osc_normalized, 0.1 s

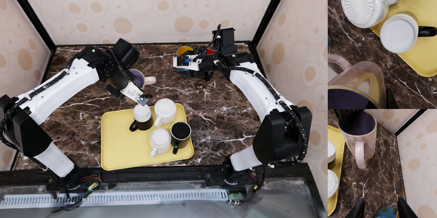R 348 -109 258, 36 81 -46, 80 -1 60, 45. L 288 80 190, 27 -16 -95, -69 66 -31, 11. Camera -167 -45 821, 51 -1 -86, -3 -100 -1

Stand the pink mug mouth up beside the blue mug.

[-0.004, 0.006, 0.004, 0.001, -0.010, 0.012, 0.02, 0.011, -0.012, -0.004, -0.001, -0.007, -0.010, 1.00]
